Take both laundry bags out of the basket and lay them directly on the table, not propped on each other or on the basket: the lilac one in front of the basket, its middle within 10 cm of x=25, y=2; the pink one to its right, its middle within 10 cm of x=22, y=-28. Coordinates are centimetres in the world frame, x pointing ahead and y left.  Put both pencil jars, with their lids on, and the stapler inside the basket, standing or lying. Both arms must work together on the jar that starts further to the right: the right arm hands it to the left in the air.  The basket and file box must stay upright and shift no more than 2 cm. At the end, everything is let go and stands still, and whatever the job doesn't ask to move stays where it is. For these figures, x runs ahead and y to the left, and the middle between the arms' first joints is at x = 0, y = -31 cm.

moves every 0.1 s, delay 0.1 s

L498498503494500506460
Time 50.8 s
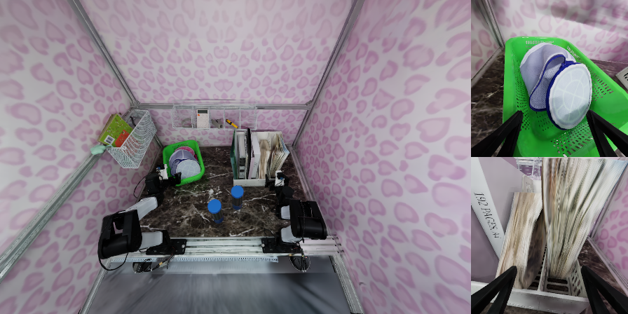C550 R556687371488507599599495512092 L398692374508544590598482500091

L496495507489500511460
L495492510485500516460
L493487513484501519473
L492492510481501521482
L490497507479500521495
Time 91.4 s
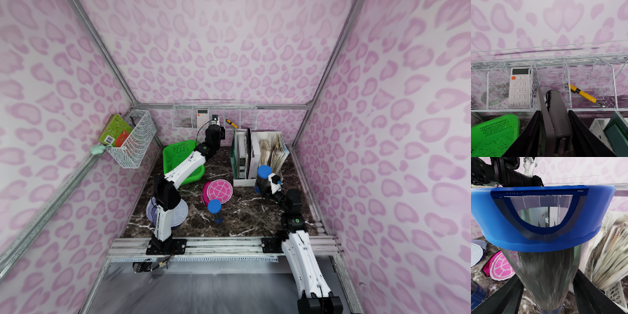C550 R530660345445510583583501555062 L470631421496512599600506504039

L498485502505500496490
L499488501504500497490
L499491501503500497490
L499493501
L499496501
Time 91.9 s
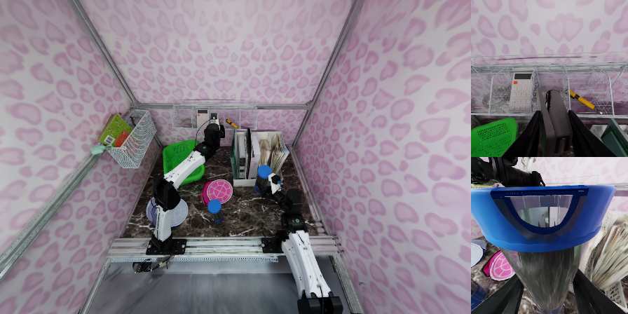C550 R530660345445510583583501555062 L470628421496508600600503504039

hold
hold
L500502501
L501502500
L501502500
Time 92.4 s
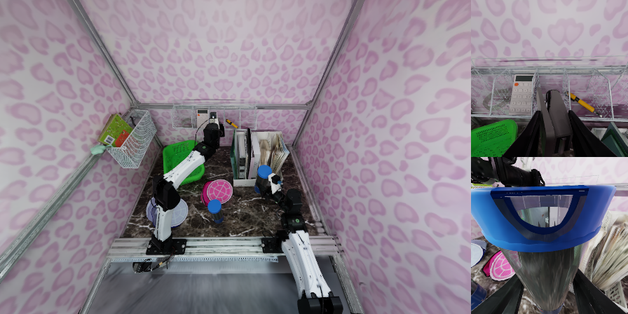C550 R530660345445510583583501555062 L470626421496506600600502504039

L501503500
L501504500
L501503500
L501503500
L501503500
L499502485499502501490
L497501470499503501490
L496500457499503501490
L498491466501503499490
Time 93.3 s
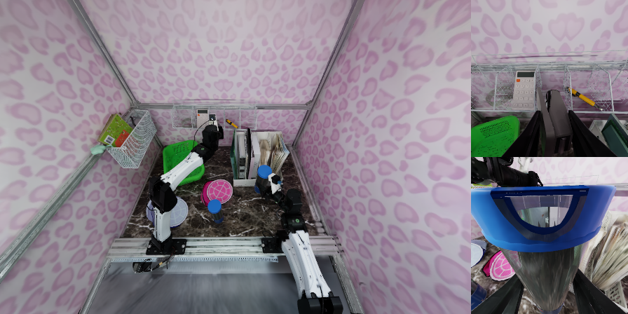C550 R530660345445510583583501555062 L468629417497510599600503503039

L491488468501501498490
L485493469498500499490
L481504464493499500490
L475514469491499501490
L470524476490499501490
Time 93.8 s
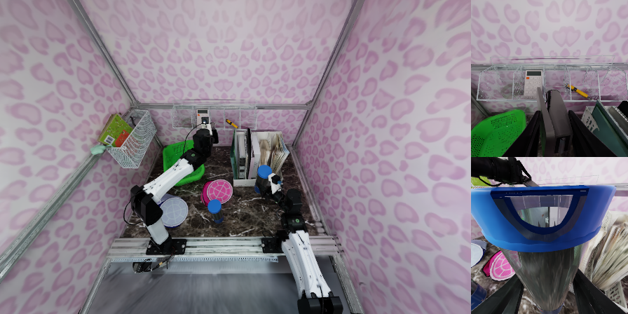C550 R530660345445510583583501555062 L462622403499509600600500501039

L466536483488500502490
L476536493490500503490
L477539498490500503490
L479540501491501502490
L474544501490502502490
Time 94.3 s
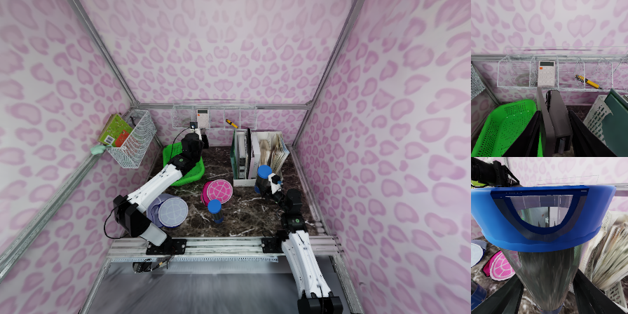C550 R530660345445510583583501555062 L450627397496517598600500504039

L479534501493501501490
L479531502494501500490
L480532503495502500490
L476538504494502500490
L481530504496501500490
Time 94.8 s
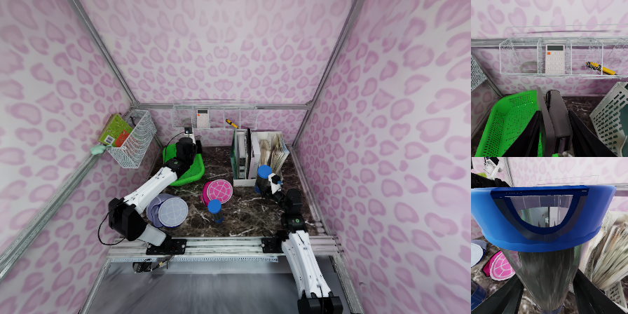C550 R530660345445510583583501555062 L439639397496526596600501504039

L481529506497501500490
L482528507498502499490
L477533508498502499490
L482526507
L482527508498502500490
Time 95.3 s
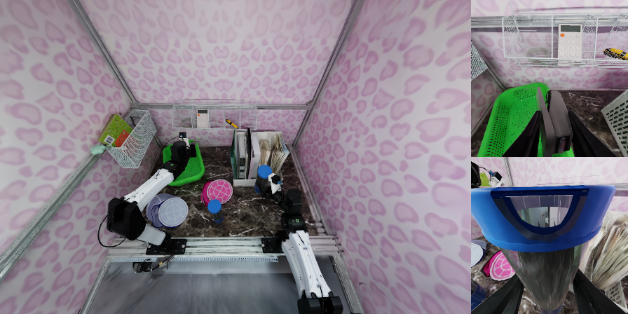C550 R530660345445510583583501555062 L428651400494532595600501506039

L483528510498502500490
L480537512497502500490
L484536510496501501490
L484542512495502502490
L484545513495502502490
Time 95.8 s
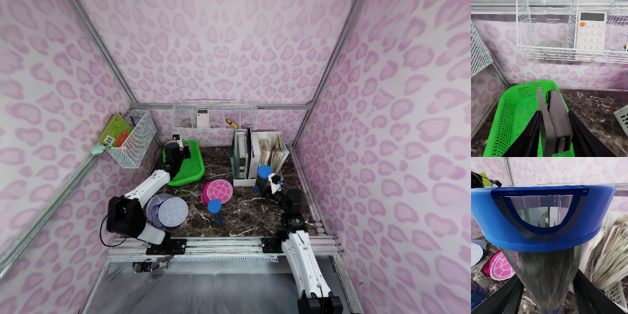C550 R530660345445510583583501555062 L418657402492533594600499509039

L480550514494502501490
L484543511495502501490
L484543511495501501490
L485543512495502501490
L480548514495502501490
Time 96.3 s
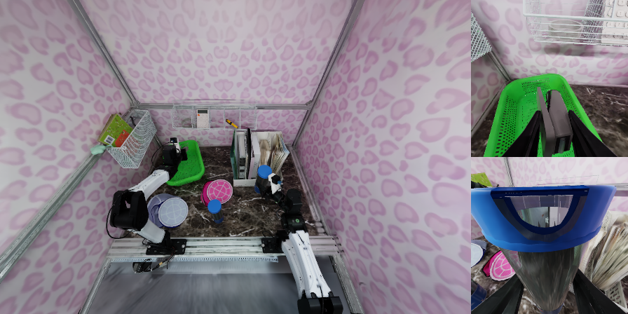C550 R530660345445510583583501555062 L410668406492537592600499510039

L484544510495501502490
L483545509494501502490
L484545510495501501490
L481549513495501501490
L484543509495501501490
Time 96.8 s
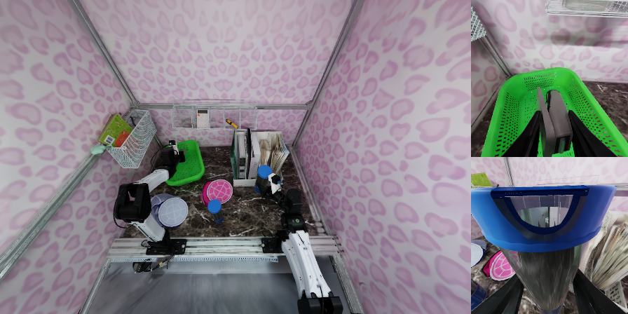C550 R530660345445510583583501555062 L402679410490541591599499511039

L486544508495501501490
L489543509496502501490
L489550511495501501490
L491544507495501501490
L496540500494501501490
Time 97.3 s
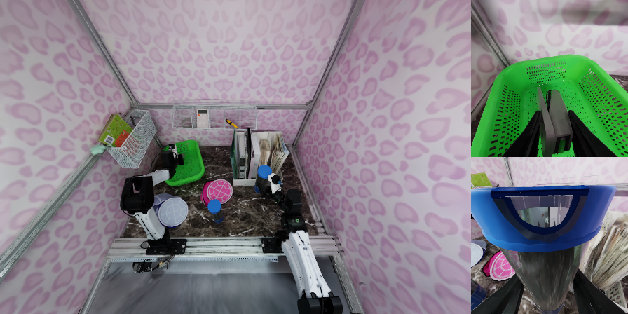C550 R530660345445510583583501555062 L395694413489547587599499513039

L501531496495502500490
L503529495495502500490
L503536490492502500490
L503540487490502500490
L503541485489502500490
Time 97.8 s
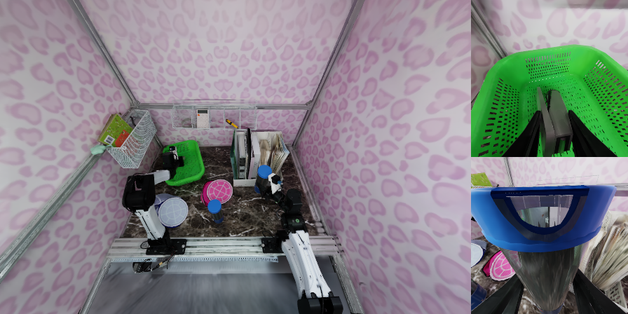C550 R530660345445510583583501555062 L394698413489549586599499513039

L503541485489502500490
L503544484488502499490
L504546482486502499490
L504549481485502499490
L504552479484502499490
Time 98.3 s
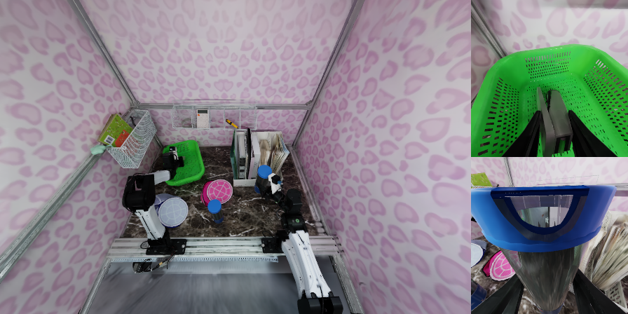C550 R530660345445510583583501555062 L394698413489549587599500513039

L504554478482502499490
L504554478482502499490
L504554478482501499524
L504554478482501498524
L504554478483501498522
L504549481485502499500
L503546483486501499500
L503538485488501499500
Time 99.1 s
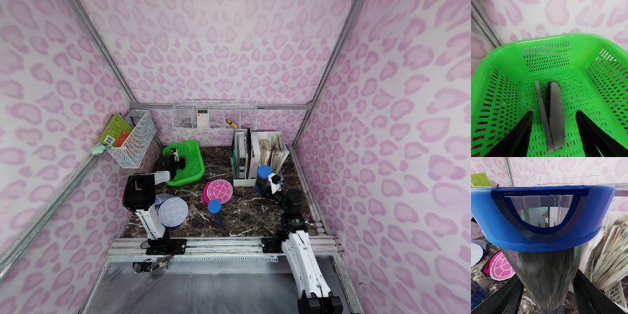C550 R530660345445510583583501555062 L395704410490555583599500512062

L502522491493501499500
L501506497
L501498502
L500497502
L499497502
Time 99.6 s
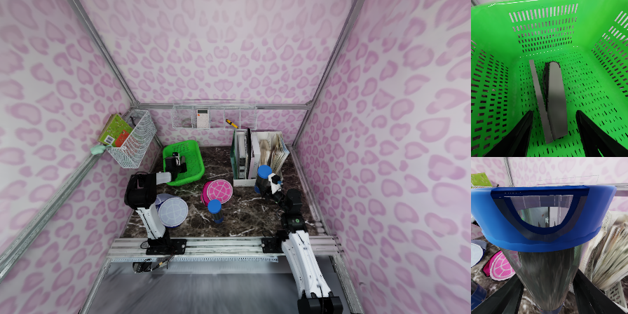C550 R530660345445510583583501555062 L396712406491563577599500511062

L499497502
L499497502
L499497502
L499497502
L499497502
L499497502
L499498501
L499498501
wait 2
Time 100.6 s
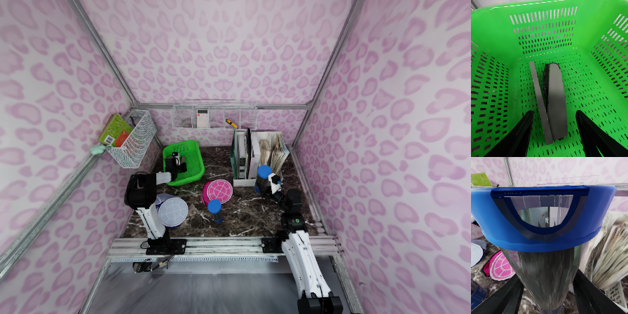C550 R530660345445510583583501555062 L395712407491562578599500512062

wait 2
L502476496500501501530
L503452492500501501530
L512440476500508500516
L519432465501515499500
L524451457500517499500
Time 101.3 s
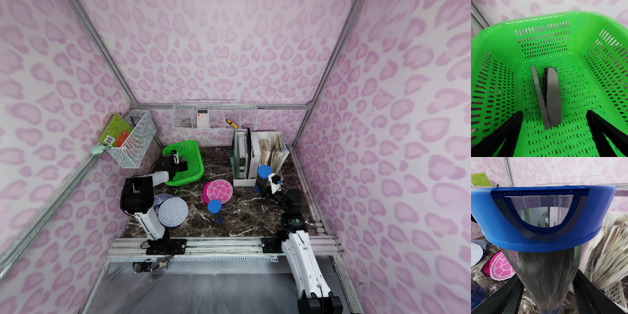C550 R530660345445510583583501555062 L397701404494561579600500508091

L526480450495517499500
L527502448492516499500
L522508459492513499500
L522501461495513499500
L524495461497513499500
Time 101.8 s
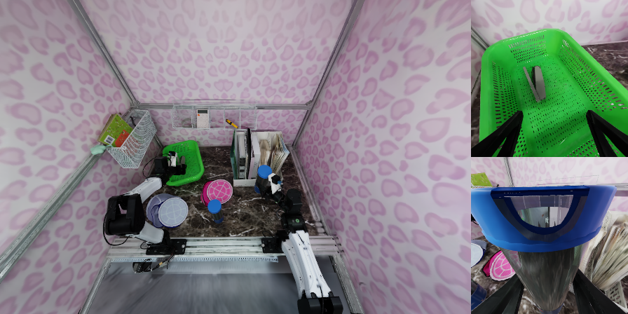C550 R530660345445510583583501555062 L404690389508561579600499490091

L526494455498513499500
L522495463498511499500
L523496463498511499500
L526499461498513499500
L528501453497514498500
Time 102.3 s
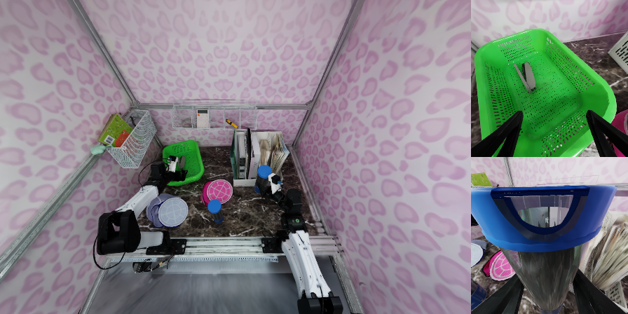C550 R530660345445510583583501555062 L410687377518560578598499478091

L524500462498512498500
L524499462498512499500
L526502460497512499500
L529503453497514499500
L523502461497511499500
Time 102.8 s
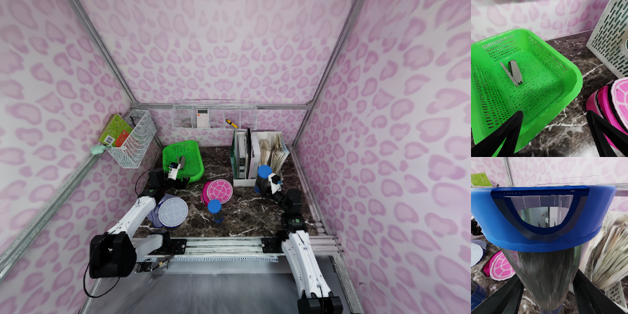C550 R530660345445510583583501555062 L418684363529559575594499465091

L522503461497512499500
L523505459497512499500
L527506452497514499500
L523506461497512499500
L522505461496512499500
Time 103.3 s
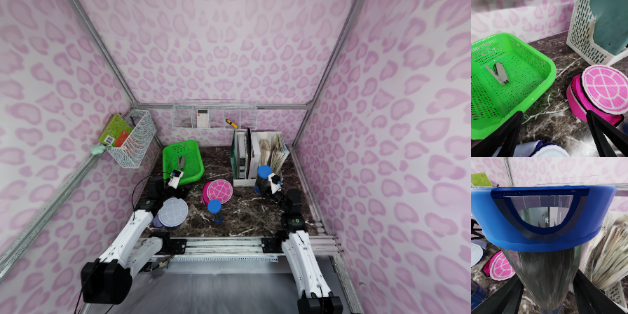C550 R530660345445510583583501555062 L426682350539556573588500453091

L522507459495512499500
L526507452496514499500
L520507460496512500500
L520508461496512500500
L520508460496512500500
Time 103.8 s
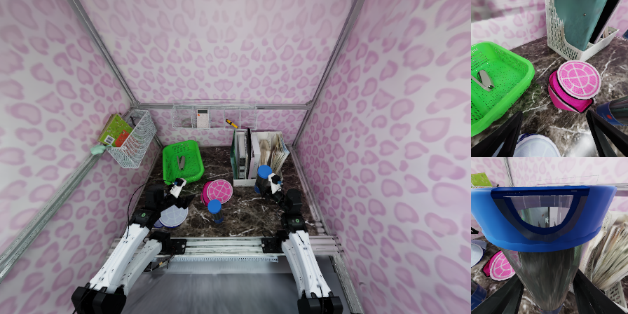C550 R530660345445510583583501555062 L434679337550554568580501440091

L524508454496514500500
L516508463496510500500
L515507465496508500500
L515509464495508501500
L518507460496510501500
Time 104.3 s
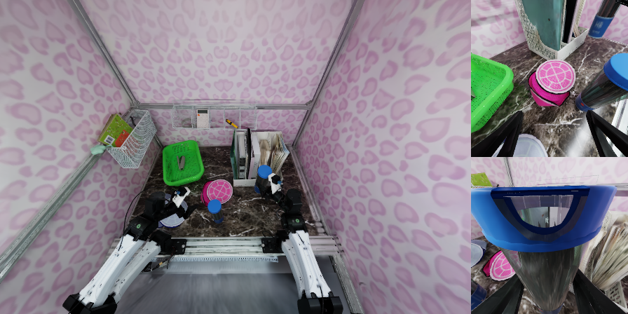C550 R530660345445510583583501555062 L445677321564551557566502425091

L511506469496506501500
L507507476496503501500
L505506481497501501500
L505503482498502501500
L503503485498501501500
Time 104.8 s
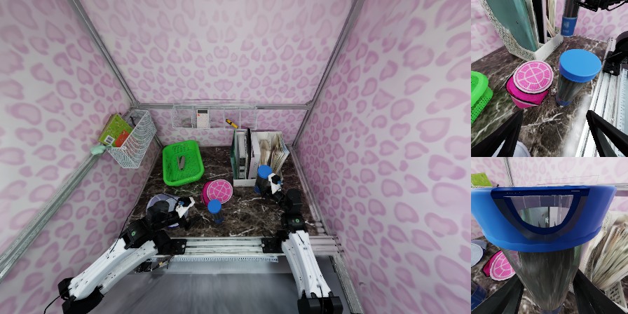C550 R530660345445510583583501555062 L451677310572551547555501416091

L501503490
L500501491499499500500
L499500493
L498499494499498500500
L499500494499499500500
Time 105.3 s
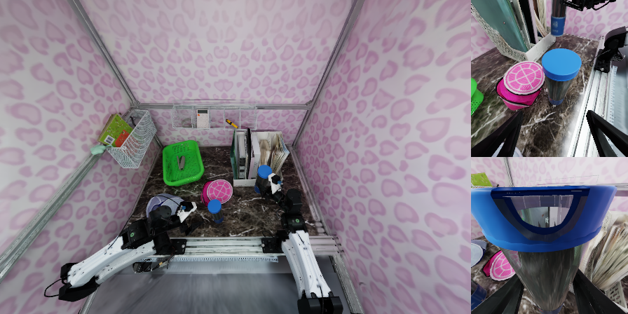C550 R530660345445510583583501555062 L454677306574552544551501414091

L500499493499500500500
L499499496
L498499497
L496499500
L496499500
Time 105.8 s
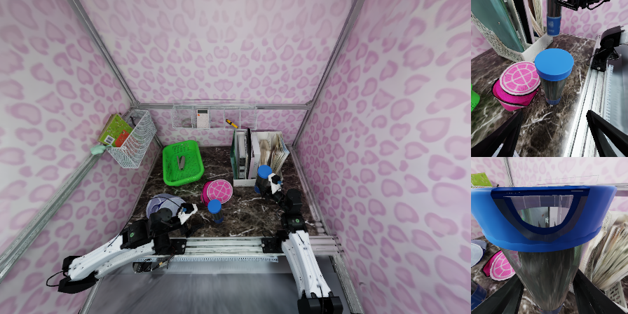C550 R530660345445510583583501555062 L455677304574552542549501413091

L497499499
L497499499
L497499499
L497498500
L498497500
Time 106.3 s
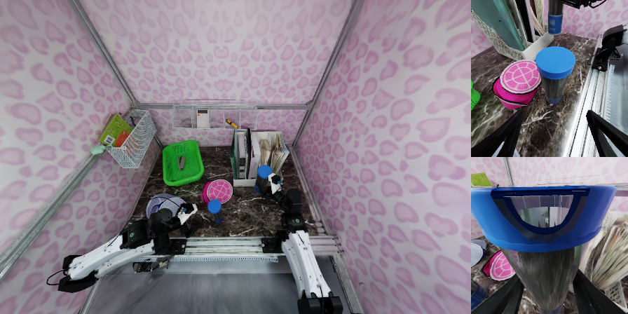C550 R530660345445510583583501555062 L455677303574553543550500413091

L500497500
L500497500
hold
hold
hold
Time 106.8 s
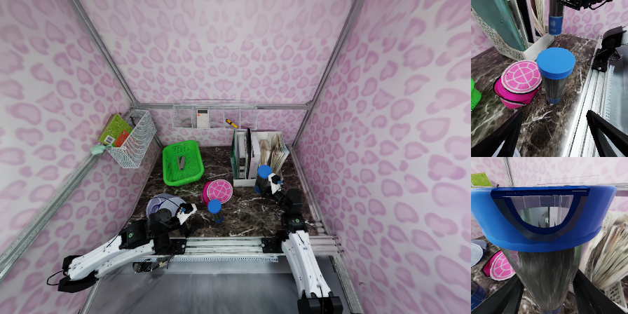C550 R530660345445510583583501555062 L454677303574552543550500414091

hold
L514504506501501499500
L527508512
L538512518502500498500
L543516522502500497500
L543513523503500495500
L539505522504499493500
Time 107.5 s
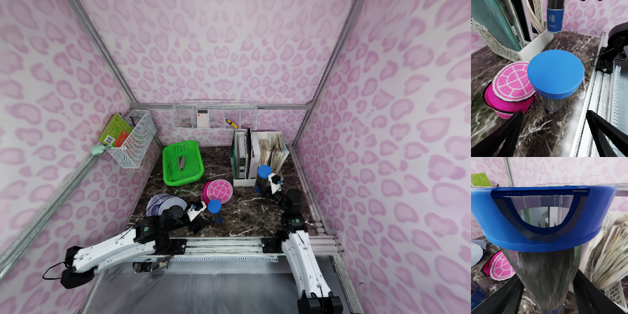C550 R530660345445510583583501555062 L464682308572555542550501413091

L534501520504500493500
L525500515504500493500
L518500511503500494500
L510499507503500495500
L505502504502500497500
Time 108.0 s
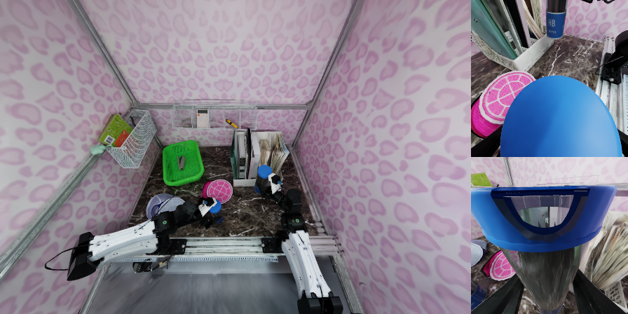C550 R530660345445510583583501555062 L475684314574552543550500413091

L502504502
L500507501
L500508501500500501460
L499509501500500501460
L499509501499500501460
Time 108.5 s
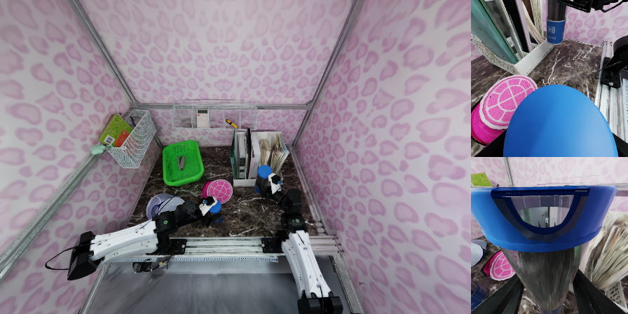C550 R530660345445510583583501555062 L476682315575549544550500413067

L499508500499500501460
L498508500499500502460
L498508499499500503460
L497488499499500503490
L497468499499500503490
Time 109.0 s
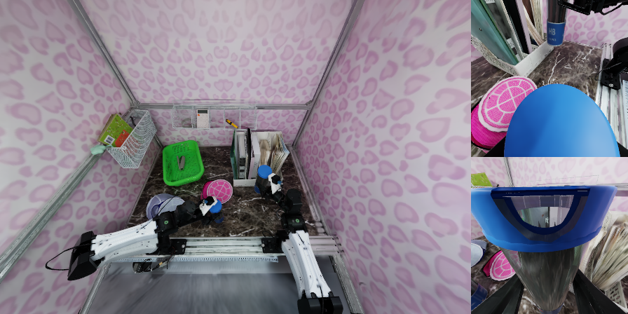C550 R530660345445510583583501555062 L476682315576547544550500413062

L497449499499500503490
L500431500
L502419501502500496490
L502418500503500495490
L500442499502500496490
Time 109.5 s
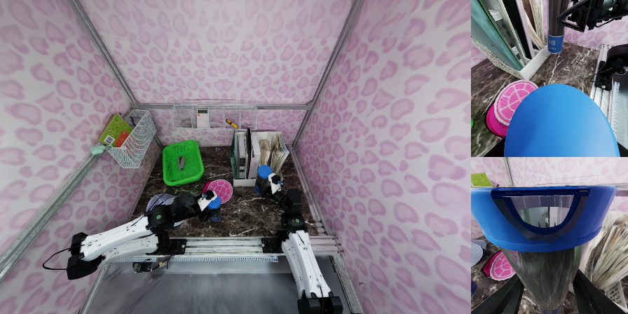C550 R530660345445510583583501555062 L476667315573553543550500413062

L499464498502500497490
L498480498
L499482499502500497490
L502476500503500494490
L503472501504500493490
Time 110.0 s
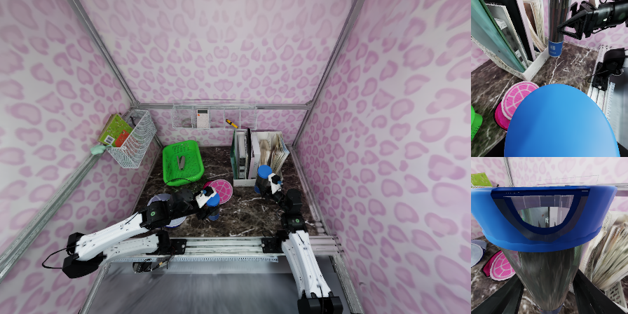C550 R530660345445510583583501555062 L475662315571556542550500414062

L503472501504500492490
L503476501504500493490
L502486500502500495490
L502492500502500497490
L502494500
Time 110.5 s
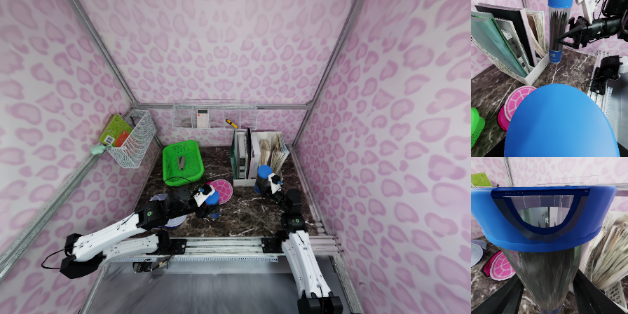C550 R530660345445510583583501555062 L475656315574552543550501414062

L502495500
L501496501
L500497500
hold
hold
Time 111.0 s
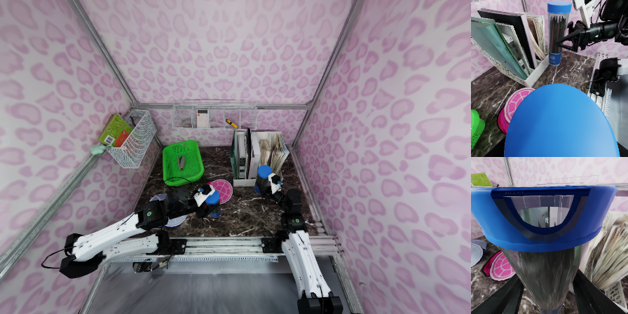C550 R530660345445510583583501555062 L476655315575550544550501414062

hold
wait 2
L493500514499496500490
L486498527499491500490
L480497538500488500490
L486500527500492501490
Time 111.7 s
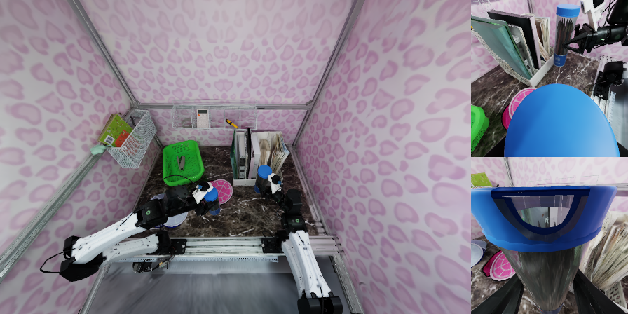C550 R530660345445510583583501555062 L473654320572549549556500417062

L487502525499494502490
L486502527498494502490
L482500535498491501490
L487502525499494501490
L488503523499496501490
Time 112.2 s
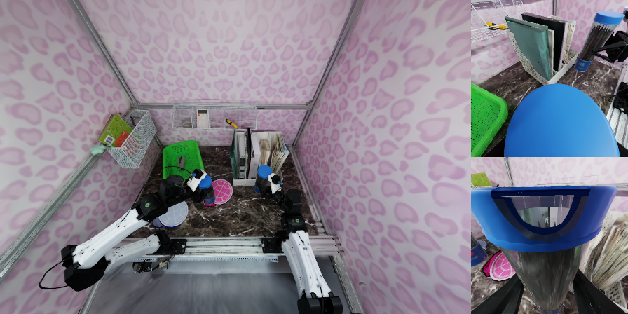C550 R530660345445510583583501555062 L465651334563549561569500428062

L486502526498495501490
L481500535498492501490
L487500526499495501490
L488500524499496501490
L486500527499495500490
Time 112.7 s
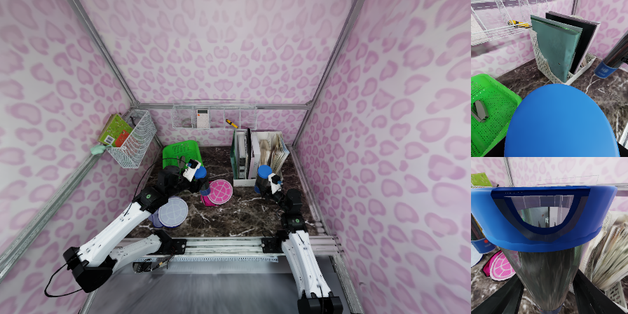C550 R530660345445510583583501555062 L457651345555549567577500436062

L482499535499493500490
L486501527499495500490
L487502526499496500490
L485501527499495500490
L481500535499493500490
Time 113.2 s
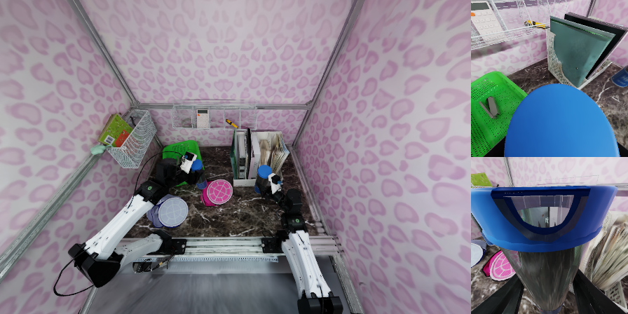C550 R530660345445510583583501555062 L450650356548550573584500445062

L486501527500495500490
L486503527500495500490
L484504529499495500490
L479503536499493500490
L483503528499494500490
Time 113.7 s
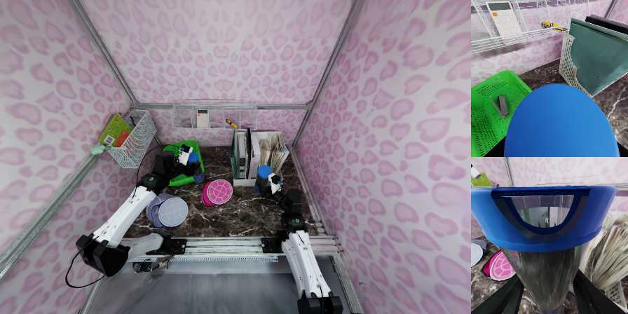C550 R530660345445510583583501555062 L443649368539550577589500455062

L484505527500494500490
L482507529500494500490
L476508537500491500490
L480508529499493500490
L481510528499493500490
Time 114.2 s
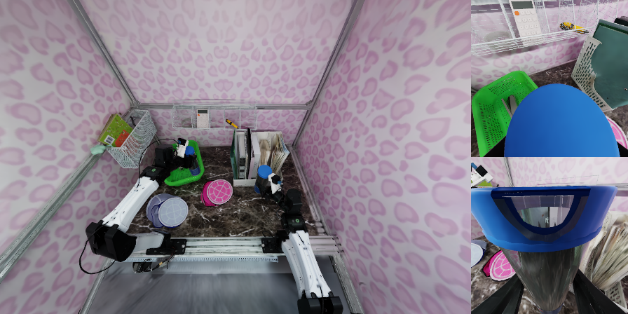C550 R530660345445510583583501555062 L434651382529550581594500466062

L480511529500492500490
L475513537500490500490
L471520539499488499490
L471523538499488499490
L472524536500488499490
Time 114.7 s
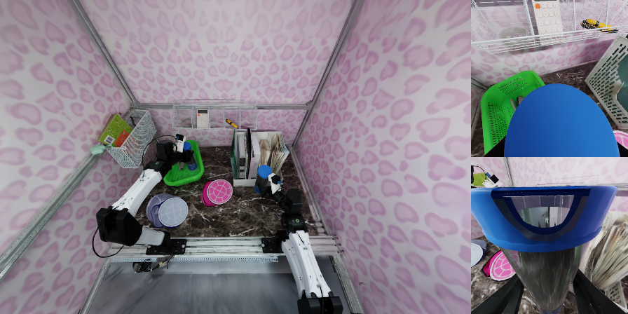C550 R530660345445510583583501555062 L427655392521550584597501475062

L474527534500489499490
L475529533501489499490
L475531532501489499490
L480537524501491499490
L485544517500493499490
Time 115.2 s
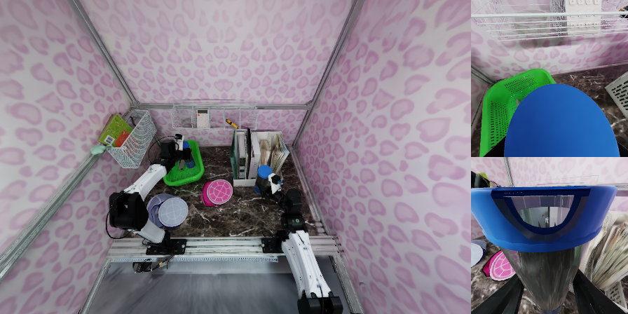C550 R530660345445510583583501555062 L419665404511551586599501487062

L489550510500494499490
L492549505498496499490
L493545502498497499490
R484500500500493500490 L494530500
R469499500499486500490 L494519499
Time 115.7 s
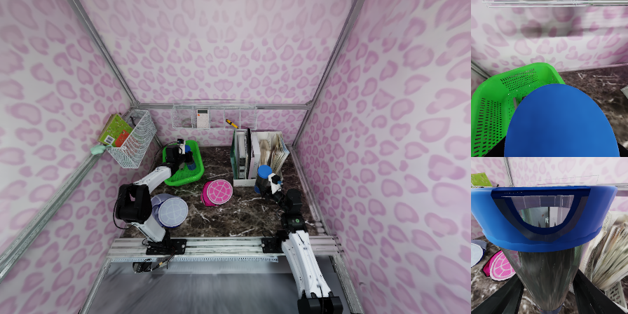C550 R530660345445510583583501555062 L417678408507550587600501492062

R468498500500486500490 L494515499
R464493500502484500490 L494517498497499500531
R462485499505483501490 L494520497496499500531
R463481498506483501490 L494521496495499500527
R461481498507482501490 L495526494493499500500
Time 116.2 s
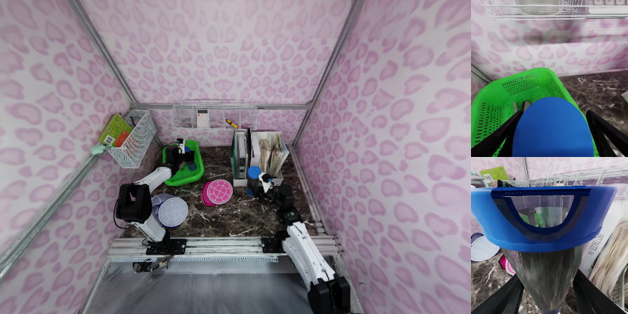C550 R517664344430516570571505570062 L416676410507544589600501492091

R459483497506482502490 L497527493492499500500
R460483496506483502490 L499523494493500500500
R460482495507483502490 L499507483494500500500
R460481496507483503490 L498491472496500500500
R458482495507482503490 L498478462
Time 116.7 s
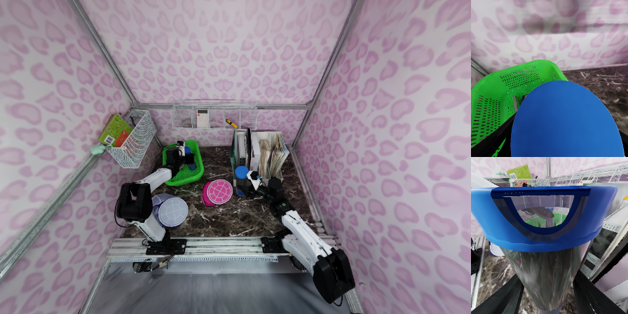C550 R502664344417516553555506584062 L415683407506550586600500493091

R470485496506487502490 L498470471
R470485495506487502490 L499465471503502500500
R466485495506485503490 L501472468501504500500
R457487494505482503490 L501476459498506500500
R454489493504481503490 L505474456498511499500
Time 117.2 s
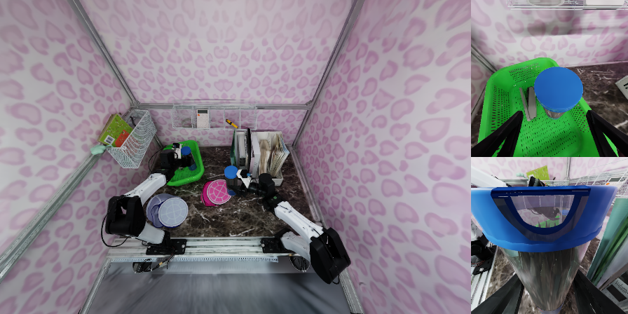C550 R488662343409515538539505592062 L414674395506550586600500493091

R453488492505480503490 L509474455499516499500
R456486492505481503490 L511480457498518499500
R456487492505480503490 L516485456497521499500
R455489491504480503490 L519486455498522499500
R457492490504480503490 L519487455498522499500
